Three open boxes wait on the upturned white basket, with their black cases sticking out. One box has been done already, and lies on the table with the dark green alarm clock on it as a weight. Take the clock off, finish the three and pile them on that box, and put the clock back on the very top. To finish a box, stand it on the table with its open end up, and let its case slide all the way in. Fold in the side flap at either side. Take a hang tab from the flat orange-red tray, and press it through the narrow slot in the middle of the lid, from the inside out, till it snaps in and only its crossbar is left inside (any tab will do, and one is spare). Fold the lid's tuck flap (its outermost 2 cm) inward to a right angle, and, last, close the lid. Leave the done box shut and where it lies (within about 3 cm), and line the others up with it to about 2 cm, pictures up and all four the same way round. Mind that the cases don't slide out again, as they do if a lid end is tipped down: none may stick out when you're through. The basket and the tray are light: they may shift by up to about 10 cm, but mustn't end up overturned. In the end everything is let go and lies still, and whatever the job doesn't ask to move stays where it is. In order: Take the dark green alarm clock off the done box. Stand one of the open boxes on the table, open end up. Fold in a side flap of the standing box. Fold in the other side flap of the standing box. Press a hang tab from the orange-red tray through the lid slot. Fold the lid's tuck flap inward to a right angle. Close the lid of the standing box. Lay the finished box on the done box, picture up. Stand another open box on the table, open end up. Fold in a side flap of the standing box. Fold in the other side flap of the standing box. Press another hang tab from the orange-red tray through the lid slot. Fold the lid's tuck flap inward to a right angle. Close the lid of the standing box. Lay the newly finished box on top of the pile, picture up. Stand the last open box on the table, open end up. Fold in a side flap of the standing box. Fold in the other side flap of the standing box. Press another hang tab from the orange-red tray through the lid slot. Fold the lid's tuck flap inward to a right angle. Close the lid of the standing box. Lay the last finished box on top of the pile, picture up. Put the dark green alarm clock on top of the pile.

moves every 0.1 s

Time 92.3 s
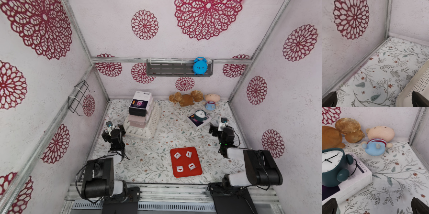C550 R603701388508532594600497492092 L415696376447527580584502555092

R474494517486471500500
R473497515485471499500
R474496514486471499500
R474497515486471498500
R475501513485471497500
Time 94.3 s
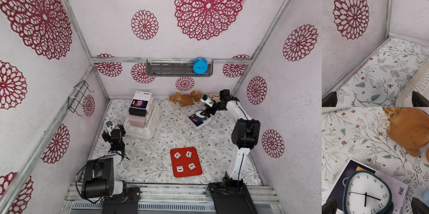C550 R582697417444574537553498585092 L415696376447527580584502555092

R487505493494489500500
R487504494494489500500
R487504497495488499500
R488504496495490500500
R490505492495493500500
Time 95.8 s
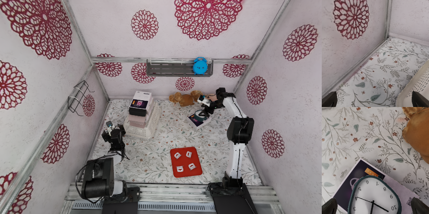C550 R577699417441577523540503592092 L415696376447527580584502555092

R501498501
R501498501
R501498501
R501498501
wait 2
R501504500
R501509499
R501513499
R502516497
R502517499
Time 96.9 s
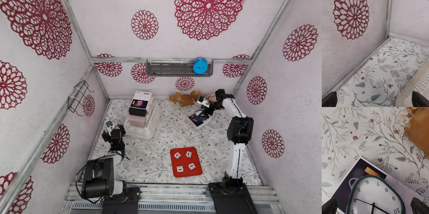C550 R577703416441577522540504592092 L415696376447527580584502555092

R502518500
R501517501
R501516501
R501513501
R501509501
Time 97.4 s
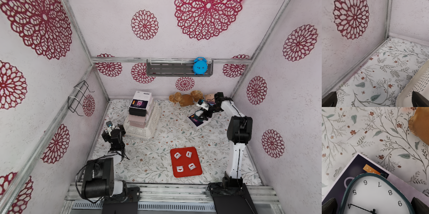C550 R577710416441577523540504592092 L415696376447527580584502555092

R501507501
R501508500
R501511499
R501512498
R501512498
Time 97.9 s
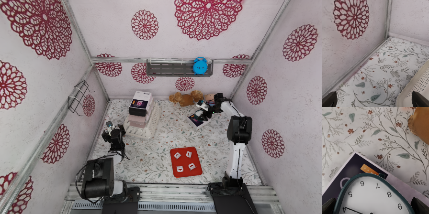C550 R577712416441577524540502592092 L415696376447527580584502555092

R501510498
R501508498
R501506499500500500495
R501506498499500500495
R501506497499500500490
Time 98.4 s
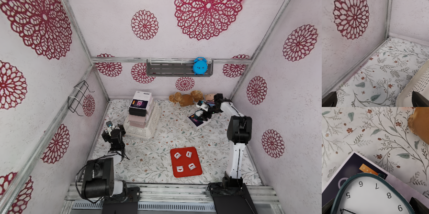C550 R577712417441577524540502592086 L415696376447527580584502555092

R501506497499500500490
R501506497499500500490
R501506498499500499490
R501506498499500499495
R501506498499500498495
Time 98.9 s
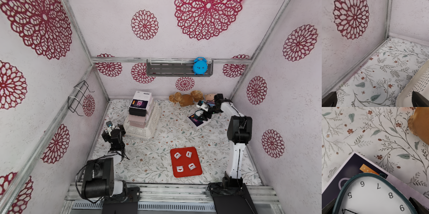C550 R577712417440576524540502592083 L415696376447527580584502555092

R501505498499500498495
R501505498498500498505
R501505498
R502505498
R502505498
R501505498
R501505498
R502505498
R501504498
R501504499
R501504499
R501504499
R501504499
R501504499
R501503499
R501503499
R501503499
R501503499
R501503499
R501483499 L507482512500508500481
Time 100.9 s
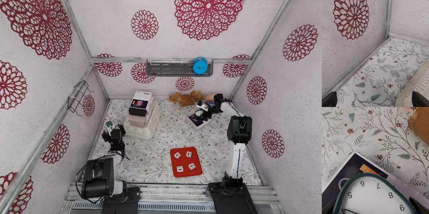C550 R577712417440576524539502592083 L415696376447528580584502554088

R501463499 L515465524500517500481
R508450500500506500500 L521446536501524500471
R514438502502511502500 L525437540502528500481
R516442506506516505500 L525449534499527501472
R518442512510519507500 L526465528495526501482
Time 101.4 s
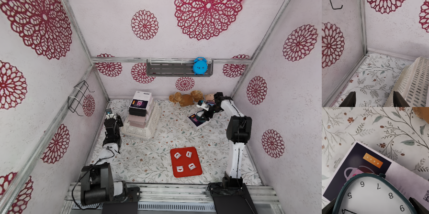C550 R581712413448584518546509588083 L422675389470523593595499531042

R521444515513521507500 L524474523494524501491
R524445518515523507500 L523475524494524500485
R526446522517525507500 L523475527495525500485
R520446523517521507500 L520484522495521500492
R524447525518523506500 L521487522496523501488
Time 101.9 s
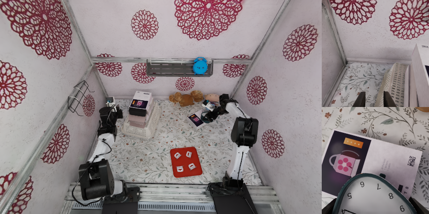C550 R591712412456585528567510574083 L429663399495525597600500505021

R527448527518525505500 L522488522496526501488
R532450526518528505500 L522489525498529501489
R537450527518530504500 L523491525499531500495
R539451527519531503500 L524501521499532500500
R540452527519532503500 L524507519499532500500
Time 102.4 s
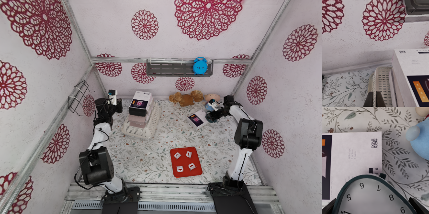C550 R602713414470586541586506550083 L435661410526527593596499473004

R540452526519532502500 L523515516499532500496
R541452527519532502500 L521518514500533500500
R543452526519532502500 L520521513500533500500
R544453526519533501500 L519523511501533500500
R545454525518533500500 L519524510501533500500
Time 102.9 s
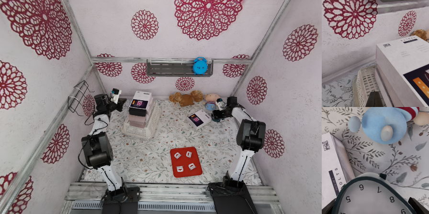C550 R615714416490587549599502517083 L440670418557528577581498441000

R546455524518533500500 L519525508501533500500
R543462525519531501500 L515517502501524499500
R541471527520530501500 L511510495500515499500
R529486527520522502500 L508503490500509498500
R519496526519514502500 L504498494501506499500
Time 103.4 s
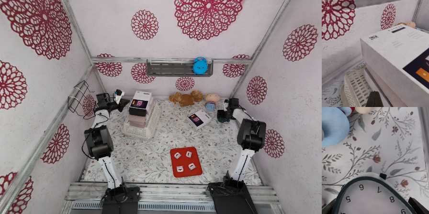C550 R628719416512587548599495485083 L444676420572528563566498425000

R511495525519508503500 L502497496501504499500
R508485529521505503500 L502497497500503499500
R507475533522503502500 L500498499
R505480529520502503500
R505482525517502503500
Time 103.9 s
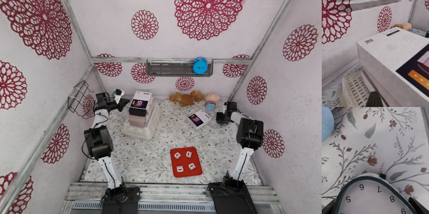C550 R630725417515584552598495480083 L445674419575527561564499423000

R504486521515501503500 L500504500
R503489518513501503500 L500505501
R502492516512501504500 L500504501
R502495514511501504500 L500502500
R502498512509501504500
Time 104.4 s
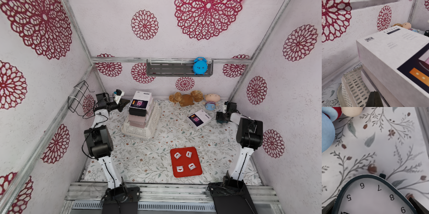C550 R630725420516581557598495480083 L444675419575527561563498423000

R501499510508501504500
R501499508507501504500
R500499506506500505500
R500499505505500505500
R500499505505500505500
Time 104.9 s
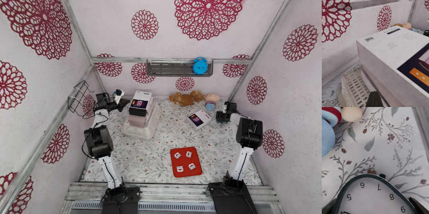C550 R631725421516579559598496479083 L444675419575527561563498423000

R500499505505500505500
R500499504505500505500
R500499504505500505500
R500499504504500505500
R500499504504500505500
R500499504504500505500
R500499504504500505500
R500499504504500505500
R500499504504500505500
R500499504504500505500
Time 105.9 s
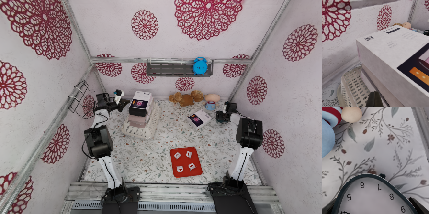C550 R631725421516579559598496479083 L444675419575527560563498423000

R500499504504500505500
R500499504504500505500
R500499504504500505514
R500499504504500505509
R500497504505500505507
R500481510508500504500
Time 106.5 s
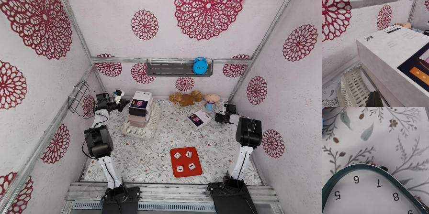C550 R631731419515582556598497479091 L444675419575528560563498423000

R499478511509500502500
R500478511508500501500
R499467508508500501500
R499456504507500500500
R499448500506500500500
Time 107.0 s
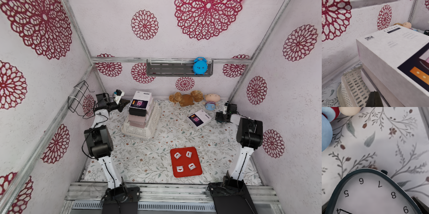C550 R630726420513579559598500478091 L444675419575528561564498423000

R499448495504500499500
R485459494503493496500
R472468494504485493500
R473480495503486494500
R465483496503482492500
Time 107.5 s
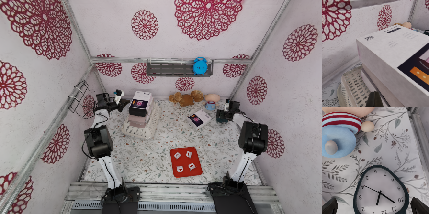C550 R626714418511576564599498486091 L444675419575528561564498423000

R460480501506479490500
R468480502506482491500
R465474503509480490500
R463471504511479489500
R470475503509483490500
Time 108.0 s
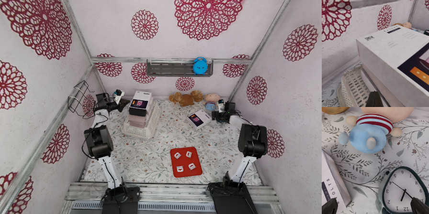C550 R613710416503573568599489507091 L444675419575528561564498423000

R464473503510480489500
R462472504511479489500
R469477502509483491500
R464474502511481490500
R461473502512479489500
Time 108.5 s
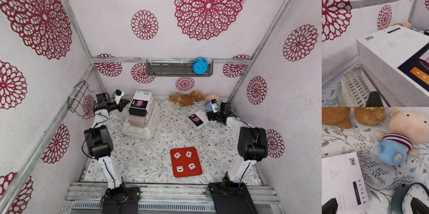C550 R602705416495568573594479527091 L444675419575528561564498423000

R468476501510483491500
R463473501512481491500
R461472501513480490500
R467476500511483491500
R462474501512481491500
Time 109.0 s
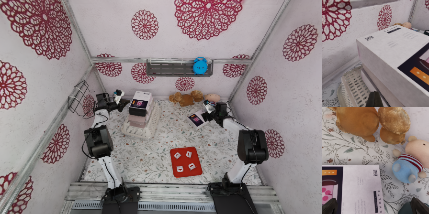C550 R589700415484562577584467543091 L444675419575528561564498423000

R460473500513480490500
R466476499512483492500
R462474498513482491496
R460472498514481491500
R466475499513484492500
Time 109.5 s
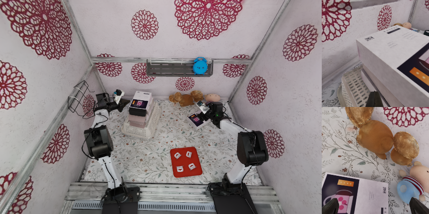C550 R576695415474556579570455555088 L444675419575528561564498423000

R461474498514482492500
R459473497515481492500
R465476498513484493500
R461473497515483493500
R459470497516482492500
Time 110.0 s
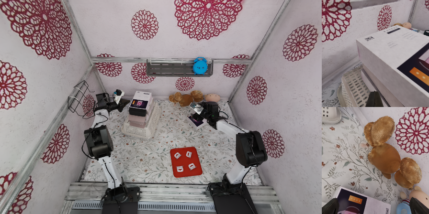C550 R564691414462550578555444562088 L444675419575528561564498423000

R464471498515484494500
R460469497516483494500
R458466498518482494500
R463467500517484495500
R459464500519483495500
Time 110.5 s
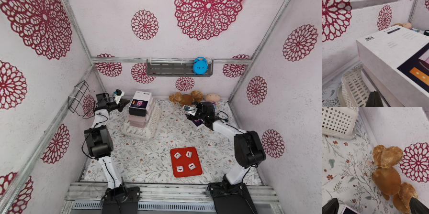C550 R550686412450543575538433564088 L444675419575528561564498423000

R457464501520483495500
R461469501517485495500
R457471500518484495500
R456475500518483495500
R461480501515485496500
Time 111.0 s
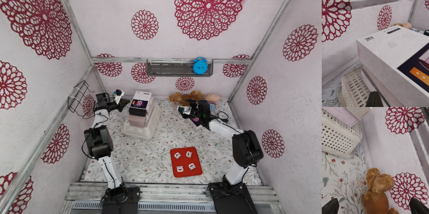C550 R537677411439533572523420556088 L444675419575528561564498423000

R458479499516484496495
R455476499518484496495
R459476499517485497500
R456476498518485497500
R455476497519484497500
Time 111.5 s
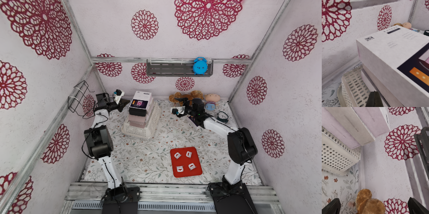C550 R523672410428525564510412546084 L444675419575528561564498423000

R459478498517486497500
R457477496518485498500
R455477495519485498500
R459479496518487499500
R456479495518486499500
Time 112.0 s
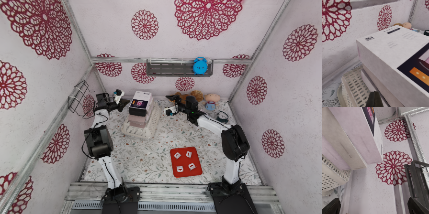C550 R508666409418516555501405530084 L444675419575528561564498423000

R457480495518486500500
R459479496518487500500
R470484496514491500500
R474487495512492500500
R477488496511493501500
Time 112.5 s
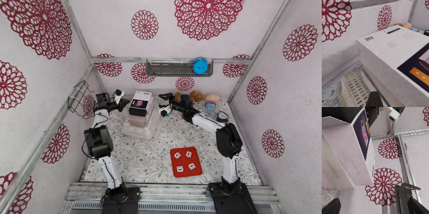C550 R497661408411509546498401516084 L444675419575528561564498423000

R476488498510493501500
R477490497509494501500
R479492497508495501500
R481493497508496501500
R482493498507496501500
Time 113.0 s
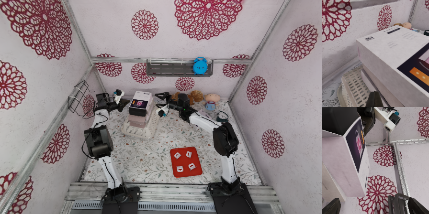C550 R492659407409505541498400509084 L444675419575528561564498423000

R483493498507496500500
R483493498507496500500
R486494498506497500500
R488498498504498500500
R490500499503498500500
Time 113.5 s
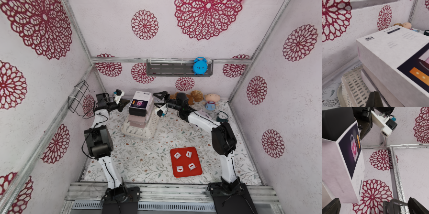C550 R489656407408503538499400505084 L444675419575528561564498423000

R491500499
R491501500
R492499500
R493499499
R495499499
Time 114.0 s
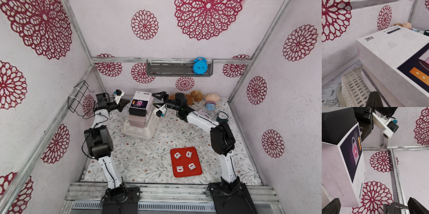C550 R487657407407503537498400504084 L444675419575528561564498423000

R498498500
R500498501
hold
hold
hold
R499515500 L503500498500500500504
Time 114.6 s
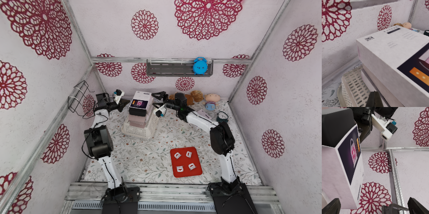C550 R487656406407502537499400502084 L444675419575528561564498423000

R496530499 L507499497
R494544499 L509498495
R492557497 L509496495
R486546500498501499495 L512495495
R483528502499502500495 L514495495
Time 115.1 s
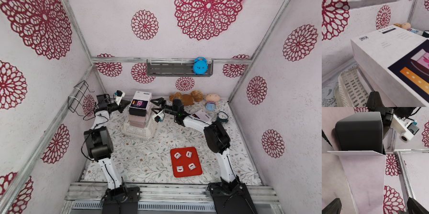C550 R483672406406504535497400504080 L447675416574528561564497423000

R487509502 L518497496
R493496502502502501500 L521498497
R500490503502502502500 L522498499
R502492504502503501500 L520498500
R502496504 L517498500
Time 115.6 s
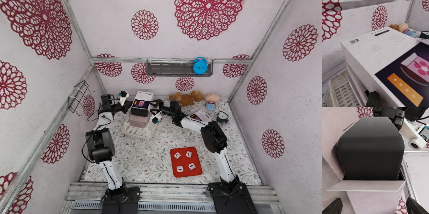C550 R480673406406503535498400503079 L454674414574528561564497423000

R503497504 L512498500
R502497502 L510498501
R502497501 L510499501
R501497500 L512499500
R501498500 L514499499
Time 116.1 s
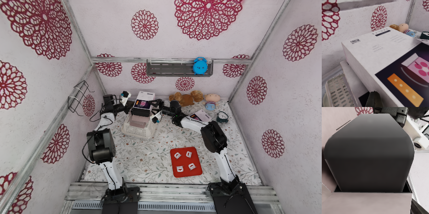C550 R481673407407503537498400502079 L457674414574528561564498424000

R501497499 L514499499
R501498499 L511499499
R501498499 L507499500
R501498499 L505499500
R500498499500499500494 L504499500
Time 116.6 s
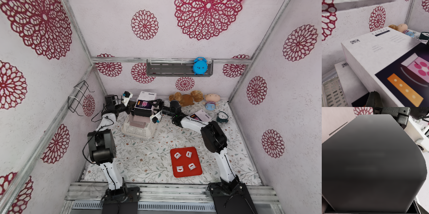C550 R481673407407503537498400502078 L459674414574528561564498423000

R500498499500499500494 L504499500
R500498498500499500488 L504499500
R500498498500499500488 L504499500
R500498498500499500488 L503499500
R500498498500499500488
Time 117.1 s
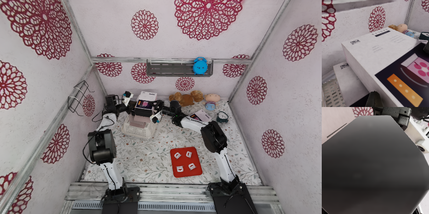C550 R481673407407503537498400502059 L460674414574528561564498423000

R500498499500500500488
R500498499500500500488
R500498499500500500488
R500498499500500500488
R500498499500500500494
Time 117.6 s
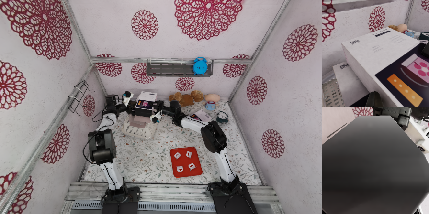C550 R481673407407503537498400502050 L460674414574528561564498423000

R501498500500500500494
R501498500500500500494
R500498500500500500504
R500499499
hold
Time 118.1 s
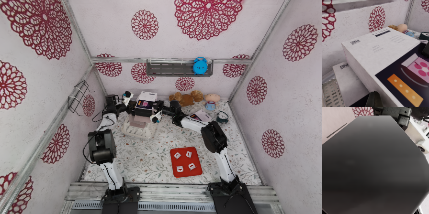C550 R481673407407503537497400503050 L460674414574528561564498423000

hold
R506489497498501501500 L485500496
R511480494497502502500 L471499492
R515473492496503502500 L463499488
R517472491493507504500 L463496477
R519472491491510506500 L472492466
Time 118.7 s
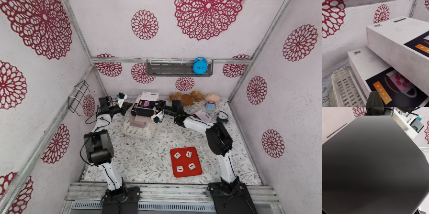C550 R485668402408506539497400509050 L449675410572528563566497425000

R519477492490512507500 L484489461502503500500
R519480494489514508500 L490490455501503499500
R518482495488515508500 L492495455499503499500
R517483494488515509500 L493499456498503499500
R519480492487517511500 L506503462498499498514
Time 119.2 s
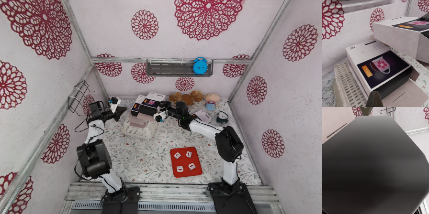C550 R493664398415510552504403524050 L444669395572527564567501425002

R523478490486519512500 L522508466498496498507
R524480491486519513500 L534510470498493498505
R523481492487519514500 L536504479500491499500
R519485497489517513500 L525500489501489500500
R517492498490516512500 L521501491501487500505
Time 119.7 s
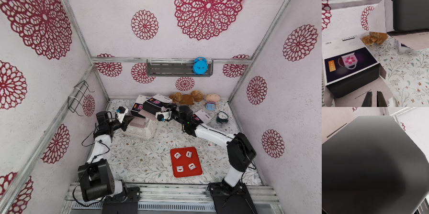C550 R500659393426511566520409538050 L458671380569527567570499429008

R515495498490516512500 L521504491500485500505
R516497497490516512500 L526507487499485500500
R512493499494512511500 L516503493500487500500
R514492498495513512500 L513503495500486500505
R515493498494515514500 L515506493499484500505
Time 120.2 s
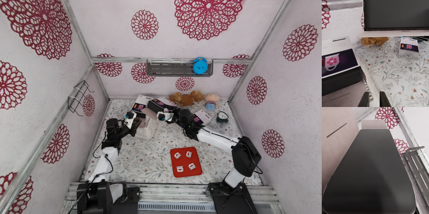C550 R506661390435515575532416545050 L470671372561527574577500436015

R515495496494515514500 L518509490498485500500
R516497495493517516500 L522507488499485500500
R518499495493519518500 L519505490500482500500
R516497497495516516500 L512507495499483500500
R517500497495518518500 L511507494499483500507
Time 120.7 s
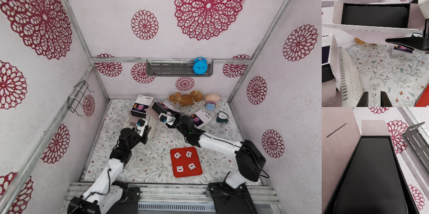C550 R511666386447519583548426547050 L484673363555527579582500443018

R519501497495520520500 L512507494499481500507
R521505495494522522500 L518509489499481500507
R521507494495523524500 L521508487499480500500
R522508495496525526500 L516508489499478500506
R522509495497526527500 L515508490500476500500
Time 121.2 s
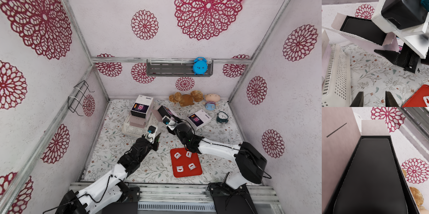C550 R518676381465523591569440542050 L498675353547527584587499451029

R517500499500520523500 L504508498500479501500
R517502500501520523500 L493505506500482501500
R518508499501522524500 L485498512501485500500
R519518496500524525500 L488496511502489500500
R519525494499525525500 L493497509501493500500
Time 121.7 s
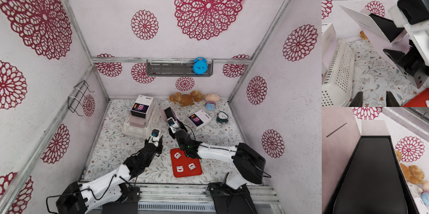C550 R523681377481520596587458526050 L499677351536528589593500463030

R520530494499526525500 L495498508501495500500
R522531494499526525500 L497497506501496500500
R523531494501527526500 L499495505
R523530494502526525500 L500495503
R519524496502521519500 L501496501
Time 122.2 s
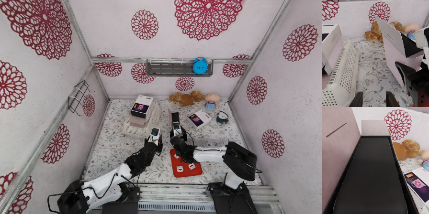C550 R529692374500521598599483504050 L498676353532528591594501467030

R518523496502518514500
R516522496502516511500
R514524496502514508500
R512525496501513505500
R511521497502511503500
